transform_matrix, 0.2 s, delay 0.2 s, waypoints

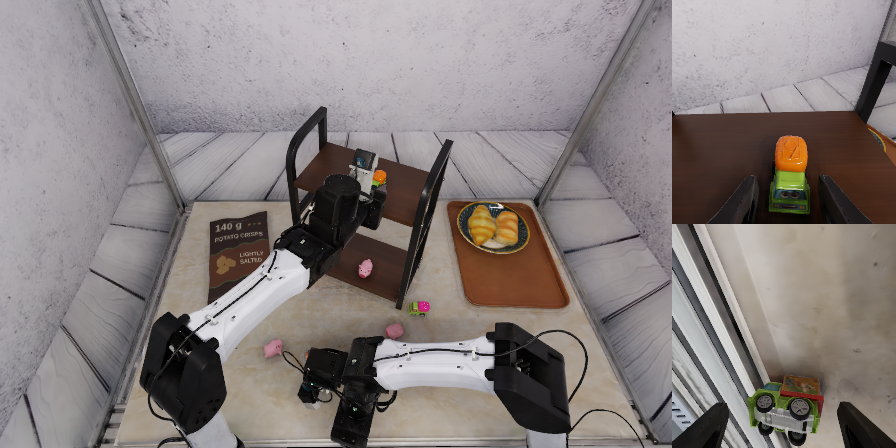R 80 49 35, -15 5 -99, 94 -29 -16, 78. L 438 11 360, 87 -45 -19, -46 -89 0, 41. Camera -147 86 893, 67 0 -74, -1 -100 0
right matrix: 0.292 0.944 -0.153 0.080 0.956 -0.288 0.050 0.049 0.003 -0.161 -0.987 0.035; gripper: 0.078
left matrix: 0.165 -0.457 0.874 0.438 -0.084 -0.889 -0.450 0.011 0.983 0.001 -0.185 0.360; gripper: 0.041

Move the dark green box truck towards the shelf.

right matrix: 0.311 0.938 -0.153 0.079 0.950 -0.306 0.053 0.049 0.003 -0.162 -0.987 0.029; gripper: 0.069
left matrix: 0.163 -0.456 0.875 0.431 -0.093 -0.890 -0.447 0.019 0.982 -0.008 -0.187 0.356; gripper: 0.042
